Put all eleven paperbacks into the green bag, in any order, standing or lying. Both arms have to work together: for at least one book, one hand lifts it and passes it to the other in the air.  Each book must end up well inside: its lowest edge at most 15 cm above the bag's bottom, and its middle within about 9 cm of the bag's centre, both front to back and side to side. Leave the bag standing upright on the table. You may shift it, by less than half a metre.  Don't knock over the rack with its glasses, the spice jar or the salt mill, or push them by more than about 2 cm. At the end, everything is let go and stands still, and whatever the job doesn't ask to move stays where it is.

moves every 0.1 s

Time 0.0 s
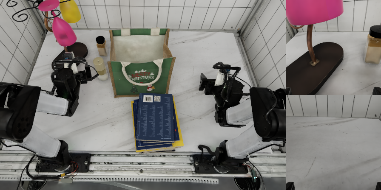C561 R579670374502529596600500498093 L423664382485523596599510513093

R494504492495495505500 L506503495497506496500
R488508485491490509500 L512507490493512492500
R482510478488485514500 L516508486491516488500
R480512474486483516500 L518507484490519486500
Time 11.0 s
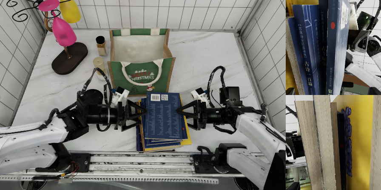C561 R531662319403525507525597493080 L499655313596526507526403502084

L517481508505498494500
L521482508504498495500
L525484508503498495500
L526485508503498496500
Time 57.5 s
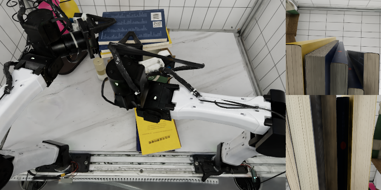C561 R491598351501503600501600497054 L479599360589506545504400504067

L500497501
L499498502
L499500501
L500501501499500500466
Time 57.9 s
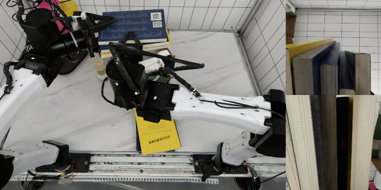C561 R491598351501503600501600497054 L479598361589504545504400501061

L500502500499500500466
L500503500499500500478
L500505500498500501479
L500505500499500501479
L500505500499500501479
R499507500499500495490 L500493497503501499490
R498515501498500491490 L500481495508501498490
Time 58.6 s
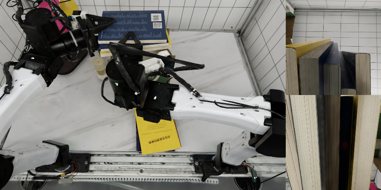C561 R491598351501503600500600497053 L479597361589503546503400501054

R496524501496500486532 L499471494512501497490
R495533502495500482532 L499461492516501496490
R496536498495501480533 L499455495518501495490
R497538495495503479510 L498441495524501493490
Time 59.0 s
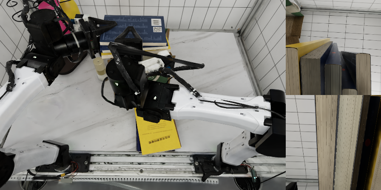C561 R491598351501503600501600497087 L479601362589508545506400506054

R496537486495503479505 L498436498526502492490
R496537478496502479500 L498434501527502493490
R493537467496496480500 L497437502526504496490
R493536462496492481500 L494439502525505499490
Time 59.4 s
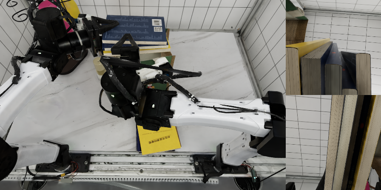C561 R490600345501504600506600496092 L480604366589510545507401509054

R503532463495486483500 L491441498524507502490
R512527467494482485500 L491443495523510504490
R524524475494480488500 L492446492522512505490
R528522481493478490500 L493450492520513505490
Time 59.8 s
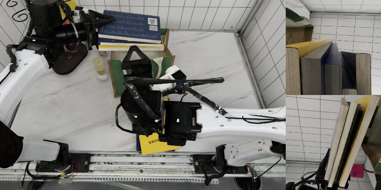C561 R496599334483506598506600495092 L476604372589518543517402507054

R530523485493478491500 L493453491519513504490
R528523486493477491500 L493455491518513504490
R515529489494483487500 L496454488518512501490
R513531490495483487500 L497453488518513500490
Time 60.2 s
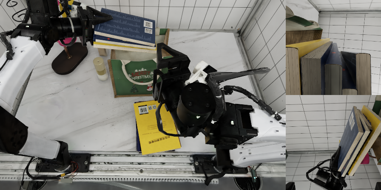C561 R509593330465504594496600494092 L472606374588527539526404508054

R512534492495483486500 L499452487517514499490
R511536493496485485500 L500450487517514498490
R512530494496487487500 L500450487517513497490
R505532494496488485500 L501450485517513496490
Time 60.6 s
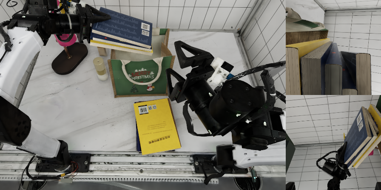C561 R517589328454501589490599494092 L470607376587533537533406507054

R501537495496489483500 L502450485516513495490
R499539496496490482500 L503450486516513494490
R497539497496491483500 L503450485516513493490
R492541498496493482500 L504448487516512492490
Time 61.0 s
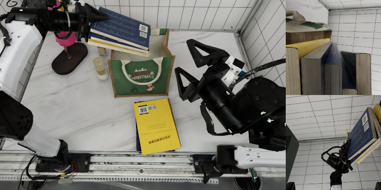C561 R522587327449499586488599494092 L469607377586536535537407507054

R488542498496495482500 L504445488516512491490
R484545499496496481500 L505443490517512490490
R484544500496497481500 L504442491517512490490
R485542500496497482500 L504443490517512490490
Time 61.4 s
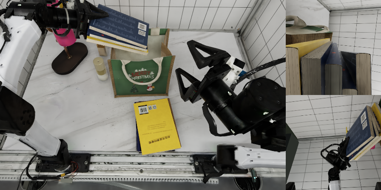C561 R522588326447499585490599494092 L467606379586538535538408506054

R486541500496497482500 L505444487516512490490
R488537500496498484500 L507446484516512489490
R493528500496499487500 L508447482516512489490
R498517500498500492500 L508447482516512489490
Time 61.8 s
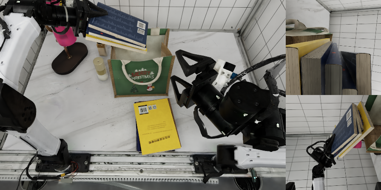C561 R519596326445508583501600492092 L467606380586538535539408505054

R501509500498500496500 L508447482516512489490
R502503500 L508447482515512489490
R502500500 L509449483515512489490
R502498501 L509457483512511490490
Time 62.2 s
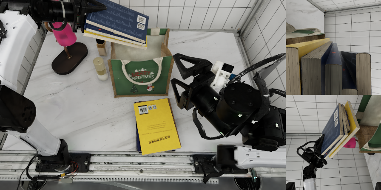C561 R519599326445512583506599490092 L467599380588533535536407497054

R502496501 L508470484509510492490
R502496501 L506479486506508494490
R501496501 L505484488504506495490
R501496500 L503489491502504496490
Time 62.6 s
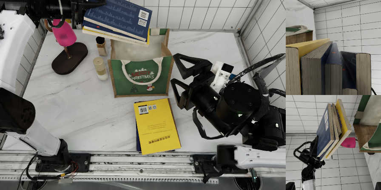C561 R519599326445512583506599490092 L469594377592526531531405489054

R500497500 L502495495
R501496500
R501497500 L499506503
R501497500 L499509505497498501490
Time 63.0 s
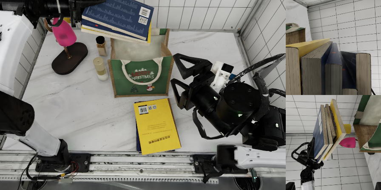C561 R519599326445512583506599489092 L469591375593523529528405486054

R500497500 L499509505497498502490
R500497500 L499509504497498502490
R500497500 L499509504498498502490
R501497500 L499509504498498502490
R500498500 L499508504498498502490
L499508504498498502490
L499507504
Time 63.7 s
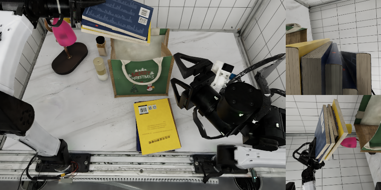C561 R519598326445511583505599490092 L469591376593524530528405487053

L500506503
L500505502
L501504502
L501502501
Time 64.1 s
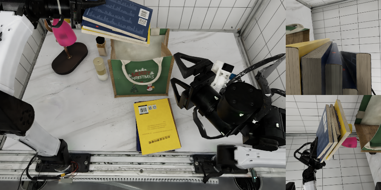C561 R519598326445511583505599490092 L469593376592525531530405489053

hold
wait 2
R501511495499493495500 L501505502497499503490
R501522490497486491500 L502510503495497507490
R500534486496480486500 L502513504494495510490
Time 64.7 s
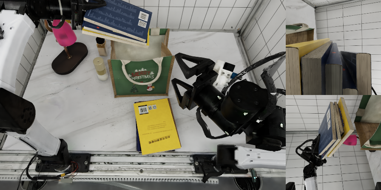C561 R519598326442511581505599489092 L468595377591528530532405492053

R498545483495476482500 L502512503495494512490
R499554482494474479500 L505508502496495514490
R502558483494473478500 L507504503496495515490
R506556482494474480500 L509502507498495515490
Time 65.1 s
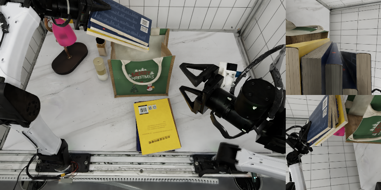C561 R525606324432520571517598488092 L470600379585542533544410500053

R507552480495474482500 L509503507499495515490
R504550478495472483500 L508506507501496513490
R504549478495472484500 L508507507502496512490
R504549478496471486500 L507510505503498509490
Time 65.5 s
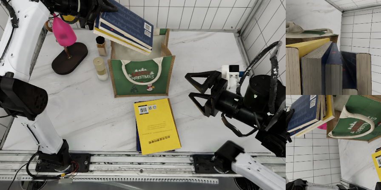C561 R533618324428533560534593488092 L474604382576555534557418504053

R503548476496469488500 L506511504503499507490
R501550478497469492500 L504505507503500504490
R499551481497469495500 L502503511501501502490
R494543482497473498500 L501499511
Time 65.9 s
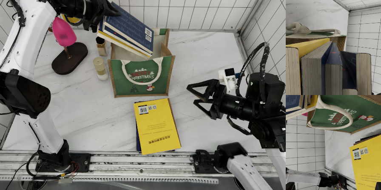C561 R538631324423543547545589492092 L475609384573559533561421505053

R494541485497476501500 L500494512
R495540487498478503500 L500490509504500501490
R498544492497481503500 L500485509505500500490
R499547494496482503500 L499486510505500501490
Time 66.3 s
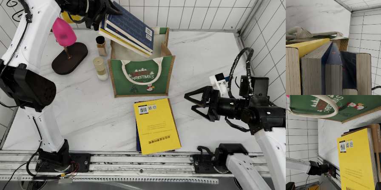C561 R538644324417546532547588496092 L476610388573561532562422505053

R498545494497482504500 L499489510505499502490
R499540494499484505500 L498492509504499503490
R498539493501485506500 L499497504504498506490
R497539492503485507500 L500500499504498508490
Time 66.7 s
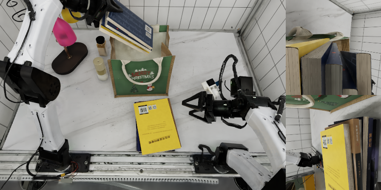C561 R539659325414547519548588496092 L475610391570562534565424505053

R496538493504486508500 L501502496504498510490
R495539492502488509500 L504505495503498512490
R494538489500490510500 L505508494502499514490
R494535487499492510500 L504509496502498514490
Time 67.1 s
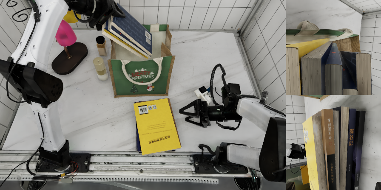C561 R539674323411545507545589499092 L478614389563570534573432506053

R495521487495497509500 L504512499503498516490
R496507488492500508500 L503515500504498518490
R496496490494501507500 L502519501504497520490
R496495490493501507500 L502522501504497521490
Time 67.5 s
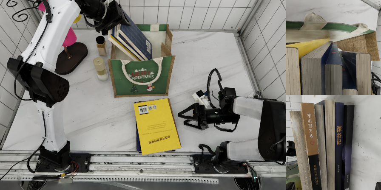C561 R539679322410544505544590499092 L481621388552579533583444505053

R496495490493501507500 L499525502504497522490
R496495490493501507500 L497529502503497523490
R496495490493501507500 L494535503502496524490
R496495490493501507500 L492539503502496526490
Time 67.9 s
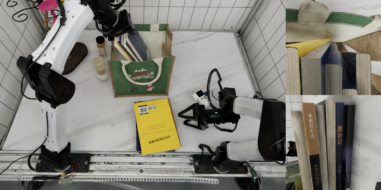C561 R538678322410543505543590498092 L484629386538587532591459504053

R496496490494501506500 L491540503502496526490
R497497491495501505500 L491538503502496525490
R498498494497501503500 L492533503503497523490
R499498498 L491530503503497522490
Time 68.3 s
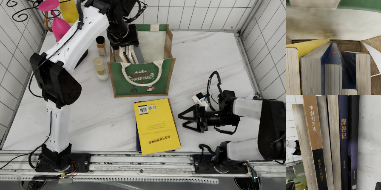C561 R537678320408538504538592494092 L486642384521593529597476504053

L489527502503497520490
L488524502503497519490
L486523500503497518490
L485522499502497518490
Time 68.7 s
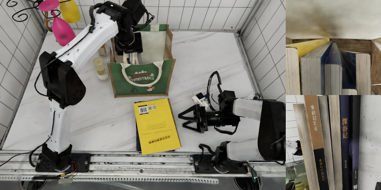C561 R537677320407538504537592493092 L488649383513595529599486502053

L483517498501497516490
L481518498499497514490
L478526494495498515490
L476534491492498516490
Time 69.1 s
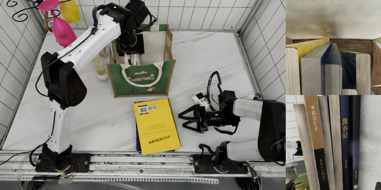C561 R537677320408538504537592493092 L488649383511595530599488502053

L475539488489498518524
L473543485487498519524
L471532483485498515519
L468517479484499511500
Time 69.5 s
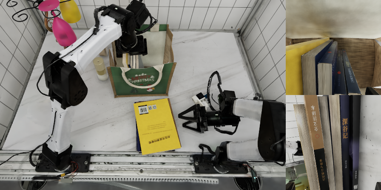C561 R537677320408538504537592493092 L489651383511595529599488502076

L467502480485498507500
L467490484487498504500
L471484487490498501500
L475483489492499498500
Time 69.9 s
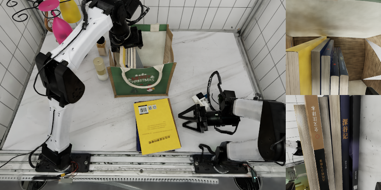C561 R537677320408538504538592493092 L486643384520595526598479505076

L477486487493499494500
L478483487495499490500
L477477485497499486500
L478472485499499484500
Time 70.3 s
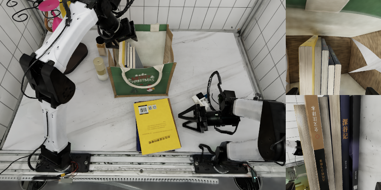C561 R537677320408538504538592493092 L482633384539588527591458506076

L478472481501499483500
L478475477501499484500
L480488478499499490500
L479492475499499492509
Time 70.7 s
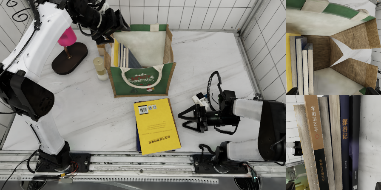C561 R537677320408538504538592493092 L478621380557576532580440502076

L477498470498499494509
L473504465496499495506
L476506474496498498500
L479507477497498499508
